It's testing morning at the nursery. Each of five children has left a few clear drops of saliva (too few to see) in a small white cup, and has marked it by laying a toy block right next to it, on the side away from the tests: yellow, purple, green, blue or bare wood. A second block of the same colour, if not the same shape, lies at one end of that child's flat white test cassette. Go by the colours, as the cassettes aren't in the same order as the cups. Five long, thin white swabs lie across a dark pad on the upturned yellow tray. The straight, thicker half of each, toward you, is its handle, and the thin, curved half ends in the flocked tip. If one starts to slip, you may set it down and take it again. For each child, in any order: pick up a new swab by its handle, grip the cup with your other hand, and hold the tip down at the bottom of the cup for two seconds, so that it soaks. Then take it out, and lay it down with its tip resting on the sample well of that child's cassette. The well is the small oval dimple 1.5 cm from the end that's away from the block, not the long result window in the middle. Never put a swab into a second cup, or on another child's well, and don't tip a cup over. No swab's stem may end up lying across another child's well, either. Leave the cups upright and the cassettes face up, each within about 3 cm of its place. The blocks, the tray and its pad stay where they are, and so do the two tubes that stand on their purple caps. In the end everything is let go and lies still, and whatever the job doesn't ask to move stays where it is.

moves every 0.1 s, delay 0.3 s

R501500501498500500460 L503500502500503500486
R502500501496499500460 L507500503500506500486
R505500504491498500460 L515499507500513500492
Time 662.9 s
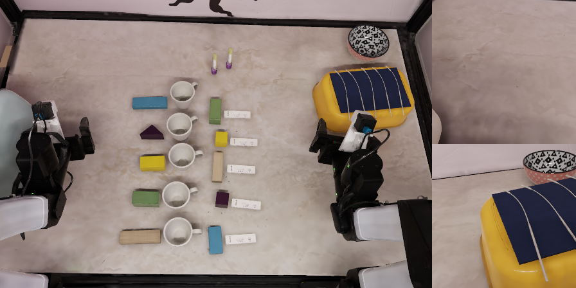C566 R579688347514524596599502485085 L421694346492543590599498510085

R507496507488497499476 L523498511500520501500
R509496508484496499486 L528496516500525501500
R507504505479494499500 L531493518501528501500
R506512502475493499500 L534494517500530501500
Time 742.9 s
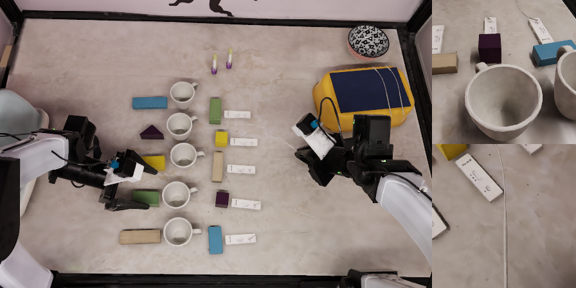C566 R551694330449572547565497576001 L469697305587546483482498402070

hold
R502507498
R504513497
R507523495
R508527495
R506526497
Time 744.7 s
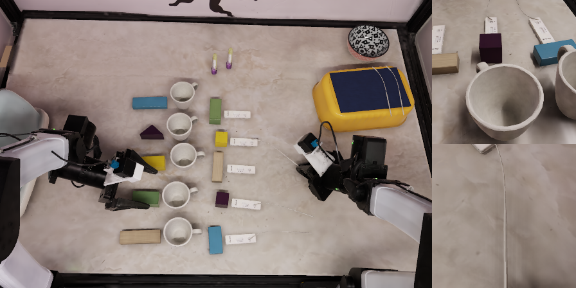C566 R555710327450572548566496575001 L469697305587546483482498402070

R500506500
R499506499
R499506498
R500505498
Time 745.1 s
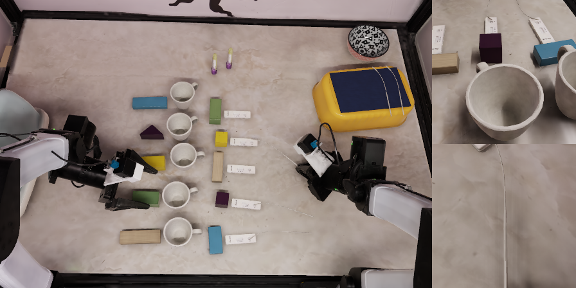C566 R556710327450572549566496575001 L469697305587546483482498402070

R499505498
R499505498
R500503499
hold
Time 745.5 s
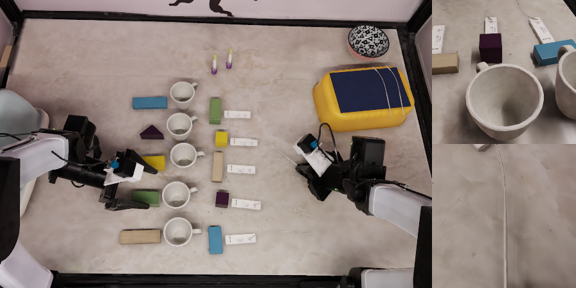C566 R555711327450572548566496575001 L469697305587546483482498402070

hold
hold
hold
R500500500499500500515
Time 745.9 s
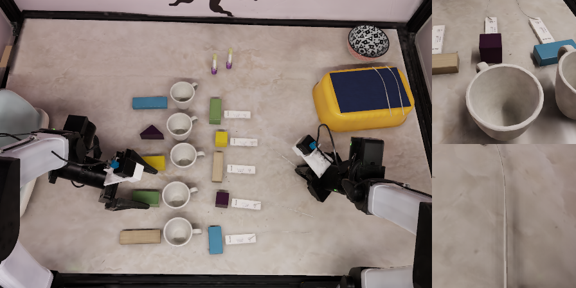C566 R555712327449572547565496576001 L469697305587546483482498402070

R500500500499500500515
R500500500499500500511
hold
hold
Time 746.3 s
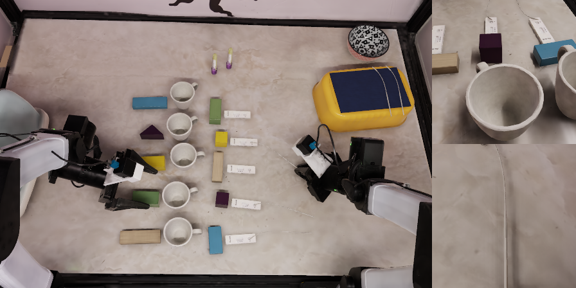C566 R555712327449572547565496576009 L469697305587546483482498402070

hold
hold
R500498502
R500494502
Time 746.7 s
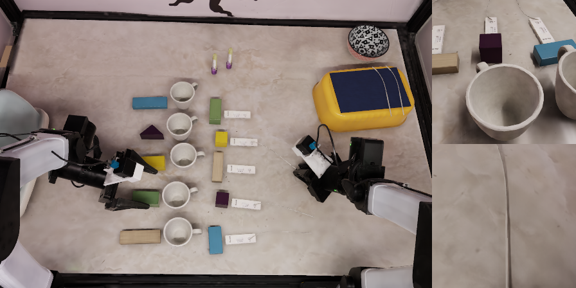C566 R555712326449573546565497576015 L469697305587546483482498402070

R500491502
R507481503501502500500
R514471506502505500500
R529461514503510500500
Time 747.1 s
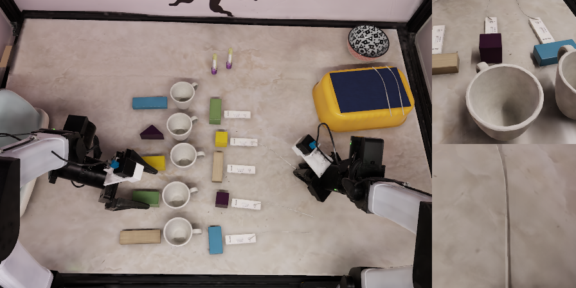C566 R555712327449573546565497576015 L469697305587546483482498402070

R539458517502513500500
R547460518500515501507
R550462516498516501507
R544470513498516501500
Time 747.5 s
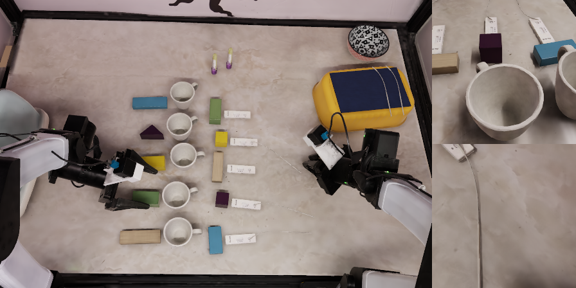C566 R562703331453572552571495571015 L469697305587546483482498402070

R538477511498515501500
R529486507497513501500
R533493510497517502500
R538498514498521501500
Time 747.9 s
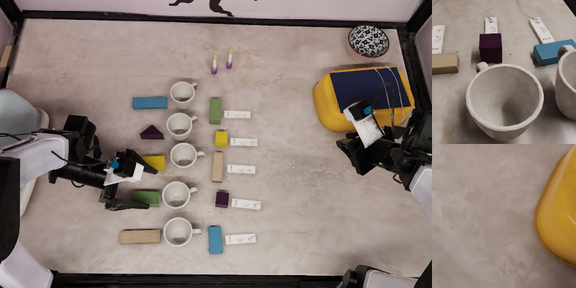C566 R579691339464570561583494556021 L469697305587546483482498402070

R533501512498519501500
R537499516500521499500
R542496521502523498500
R539495520502521498500
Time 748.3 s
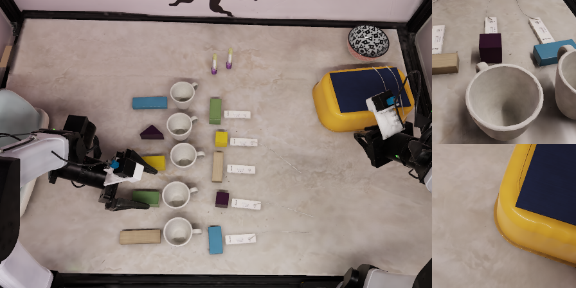C566 R590689341472571564591498541021 L469697305587546483482498402070

R542496522503523498500
R543496523503524498500
R536495520503520497500
R532499522503517497500
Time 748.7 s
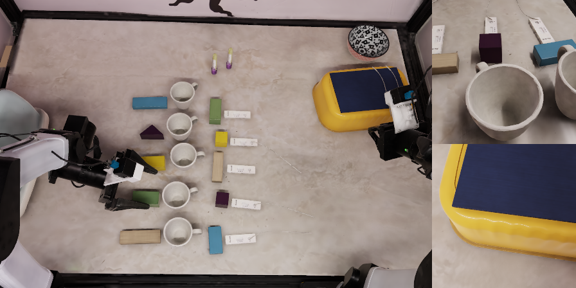C566 R599689345482572567596499527021 L469697305587546483482498402070

R526501523503514497500
R523503523503512497500
R517505520503509497500
R512503518504507496500
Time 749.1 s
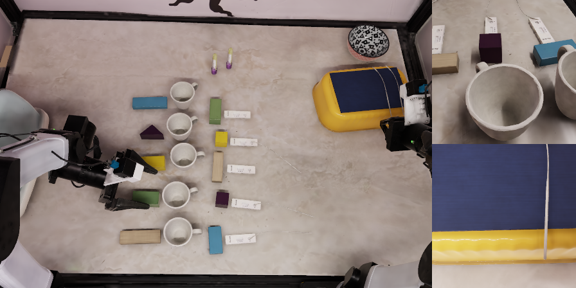C566 R608690350493572569599499511021 L469697305587546483482498402070

R510502518504505496500
R508500517504505496500
R506498516504504497500
R505498514504503497500
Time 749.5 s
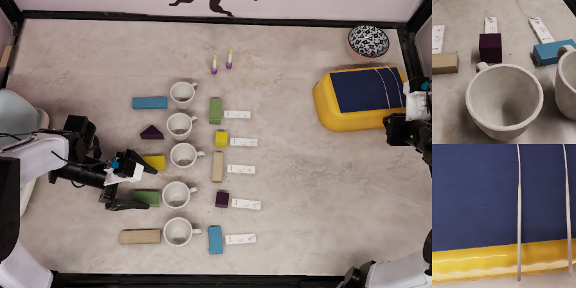C566 R612694353497572569600499505021 L469697305587546483482498402070

R505499514504503497500
R505501513503503497500
R504500512503503497500
R504497510503503497500
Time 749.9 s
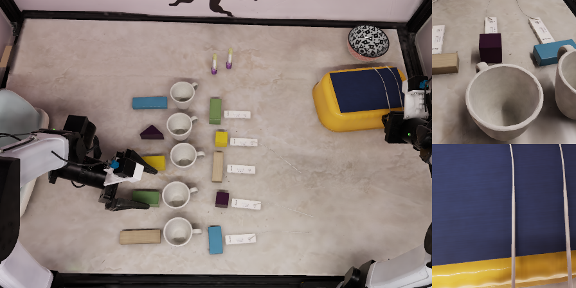C566 R612696355498572569600499504021 L469697305587546483482498402070

R504495509503503496500
R504494509503503496500
R504495508503502497500
R504495508503502497500
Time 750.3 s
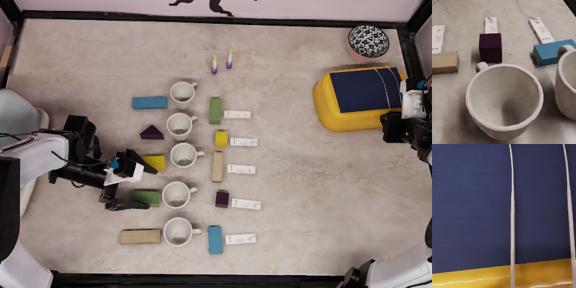C566 R612698356498572569600499503021 L469697305587546483482498402070

R504496506502502498500
R503497505
R502498502
hold
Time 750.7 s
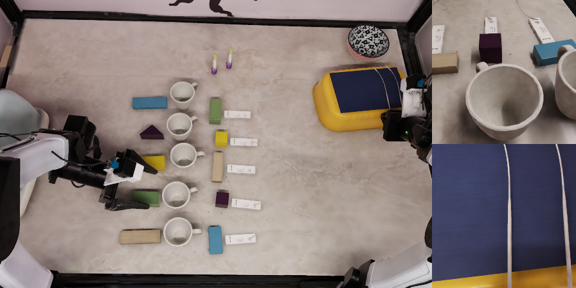C566 R613697358500571571600497502021 L469697305587546483482498402070

hold
hold
hold
R499501499500500500479
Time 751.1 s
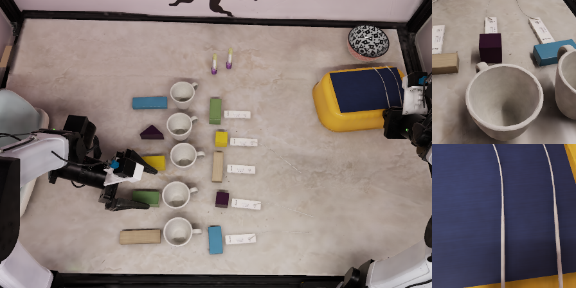C566 R614696359502570571600496501021 L469697305587546483482498402070

R499501499500500500479
R499501499500500500493
hold
hold
hold
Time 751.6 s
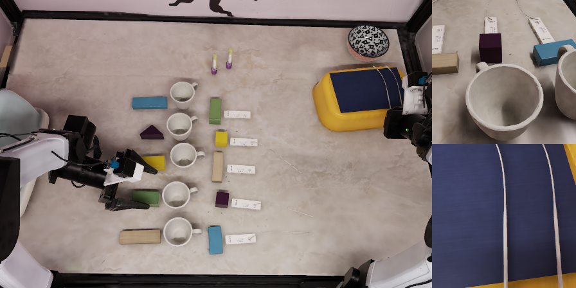C566 R614696359502570571600496501001 L469697305587546483482498402070

R499496499 L501500500
R499491499 L503501499
R496481496500498498500 L506503499
R493471493500497497500 L510505499
R485467484500493491500 L512505501
R478466478501489486500 L515504501
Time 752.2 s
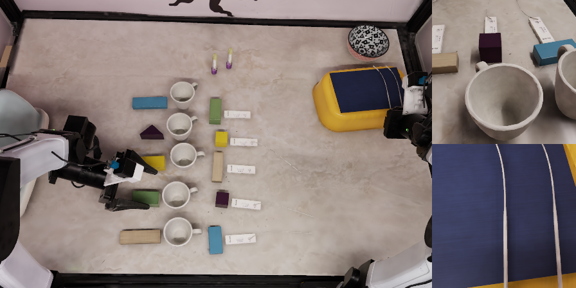C566 R613697359502571571600496501001 L469697304587546483482498402070

R471476471500485482500 L515503502
R467490463497484481500 L515502502
R476500469495487485500 L512500503
R477499470495487484500 L512499504
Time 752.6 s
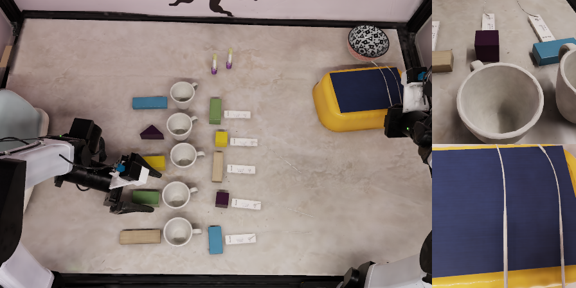C566 R607686355503568574599486509001 L472700303587546483482496402070

R476495471497487482500 L513499504
R478496473497488485500 L512498503
R476494472498488484500 L512498502
R477494472497487482500 L513498503503500499500
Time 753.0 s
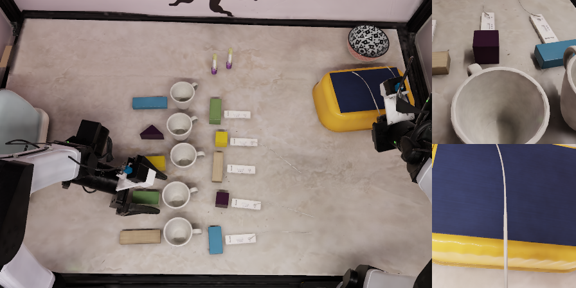C566 R598685347503569572593472523001 L475702303587546483483496402070

R478498473496489484500 L512498503503500499500
R476496472496488484500 L513498503503500499500
R477496471496489483500 L513499504503500499500
R479499473496490485500 L511499503503500499500
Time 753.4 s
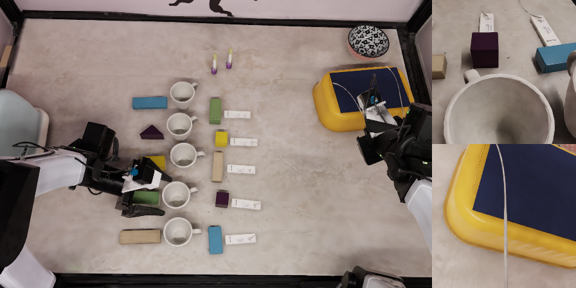C566 R588681341503568573584458535001 L478703302587546482483495402070

R478498472496490483500 L511499503503500499500
R478498471496490482500 L511500503503500500500
R480499473496491484500 L510500503
R481497472496491483500 L508500504
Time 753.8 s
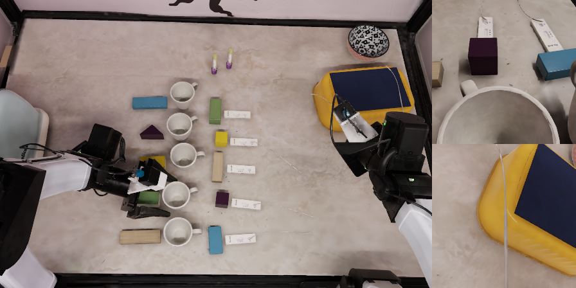C566 R580678336503568574574449544001 L480704302587546482483495402070

R481497472496492482500 L506500504
R483497475496493483500 L505501503
R482493477498493483500 L504501502
R482487478499494482500 L504501502
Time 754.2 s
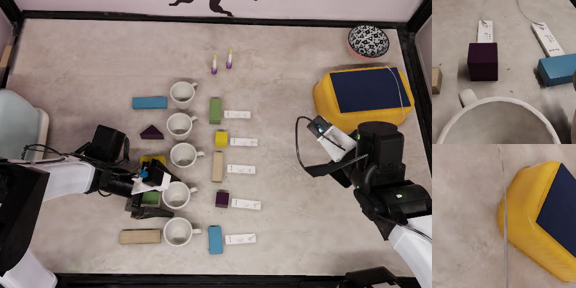C566 R569675330503568574559439553001 L482704302587545482482496402070

R484484482501495485500 L503501502
R482483482501495485500 L503501502
R483486482500496484500 L502501502
R486489484500497485500 L501501502
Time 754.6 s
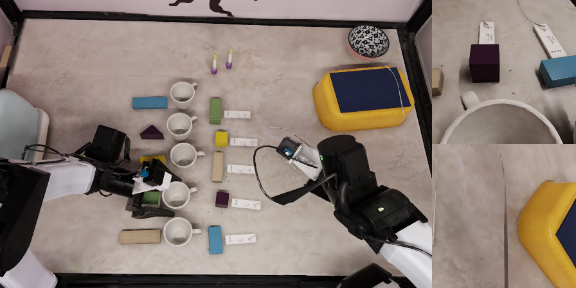C566 R556674322502569572537432564001 L483704302588545483483496402070

R484487484500496485500
R484486483501496485500
R485486485501497486500
R483486484501496486500 L500499500500500500481
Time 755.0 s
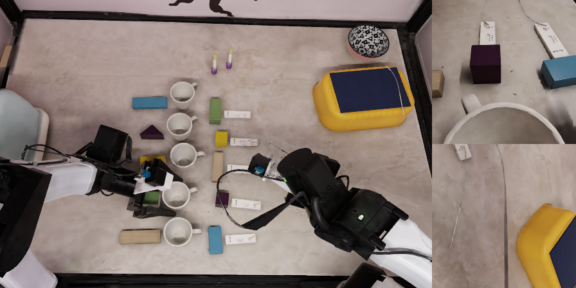C566 R547671317503569572523429567001 L483704302587546483482497402070

R483486484502496485500 L500499500500500499481
R486487486502496486500 L500499500500500499490
R483486486502495486500 L500499500500500499493
R483486486502495484500 L500499500500500499493
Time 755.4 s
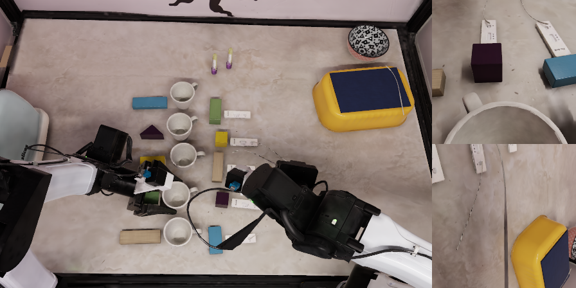C566 R537668312505569573508427568001 L483704303587546483483497402061

R485486488502496486500 L500499500500500499493
R482487486502495485500
R483486486502494484500
R485486488502494485500
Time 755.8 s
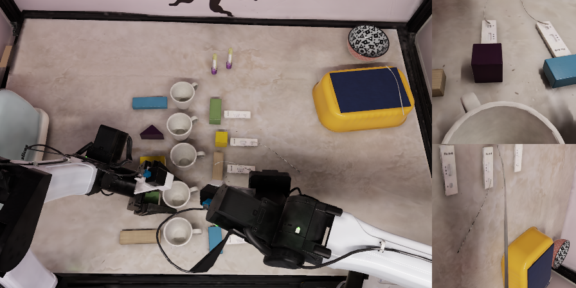C566 R526666307505568573493427568001 L483704303587546483483497402059

R482488489502493484500
R484489490503493483500
R486490492503493484500
R489494495503492484500
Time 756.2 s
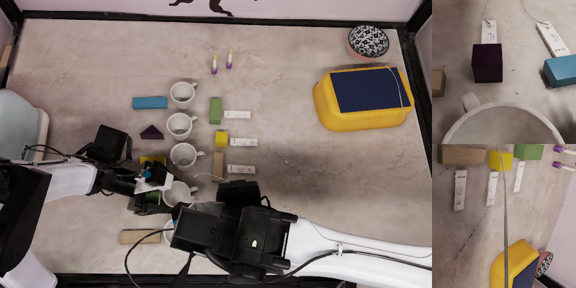C566 R515663303505568573479429567001 L483704303587546484483498402059

R494496499502492483500
R494497501503492483500
R494497501502492484500
R497497501502492485500
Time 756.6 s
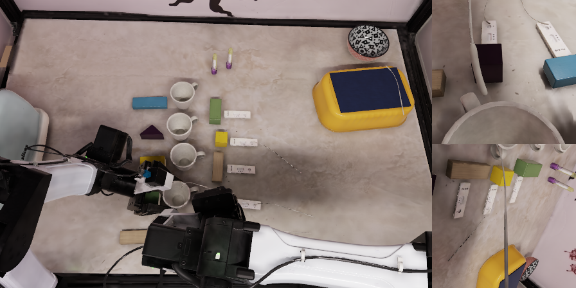C566 R507663300506567574467431565001 L483704303587546484483498402059

R499496502502493486500
R500496502503494487500
R500497502503494487500
R500497502503494488500
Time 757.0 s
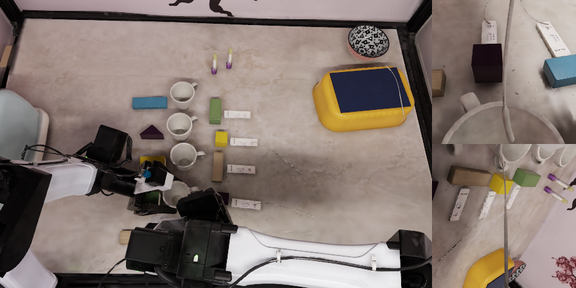C566 R502664299507567574457435563001 L483704303587546484483498402059

R502496502502495489500
R503495503502496490500
R504494503503497492500
R506494502503497492500
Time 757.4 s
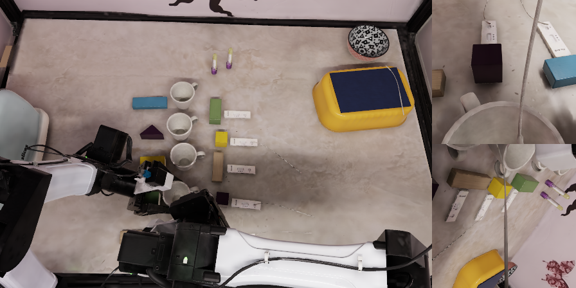C566 R500665299508566575450438560001 L483704303587546483483497402059

R506494502503498493500
R507495502502498493500
R507495503502498493500
R506495503502499494500
